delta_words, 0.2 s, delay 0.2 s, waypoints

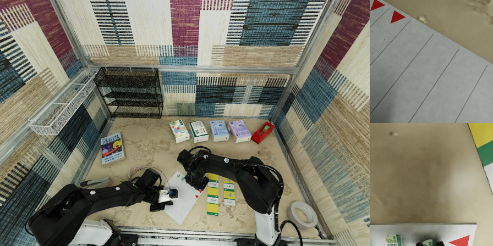R 51 813 341, 1 100 -1, 81 -2 -59, 12. L -75 818 263, 66 75 -2, -3 1 -100, 0. Camera 834, -1 72 69, 100 1 0

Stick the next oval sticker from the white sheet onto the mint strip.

R right 19 up 42 away 13 tipaway 0 close 6 L left 5 down 6 near 3 tipnear 1 tipleft 2
